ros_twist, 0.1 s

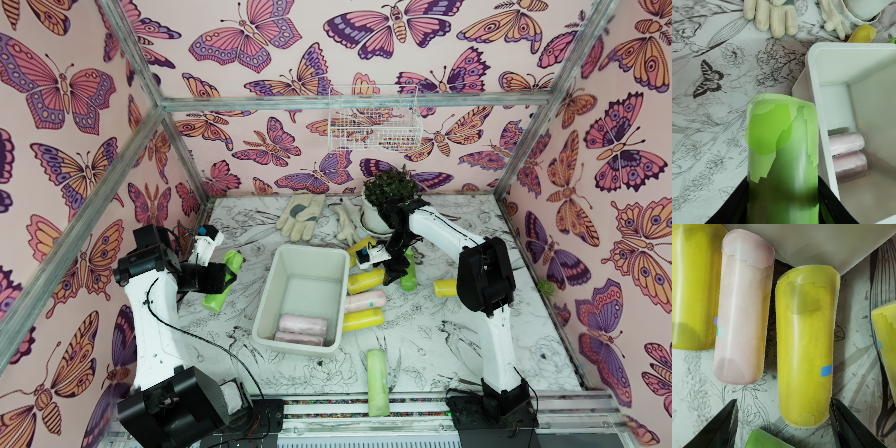R 354 -66 70, -23 32 -92, 94 32 -12, 63. L 263 341 221, 45 -36 -81, -29 -92 25, 41. Camera -118 72 883, 63 0 -77, -1 -100 -1

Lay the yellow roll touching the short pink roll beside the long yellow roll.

right_twist: {linear: {x: -0.005, y: 0.000, z: -0.096}, angular: {x: 0.09, y: -0.18, z: -0.02}}
right_gripper: {position: 0.064}
left_twist: {linear: {x: 0.000, y: 0.000, z: 0.000}, angular: {x: 0.00, y: 0.00, z: 0.00}}
left_gripper: {position: 0.020}
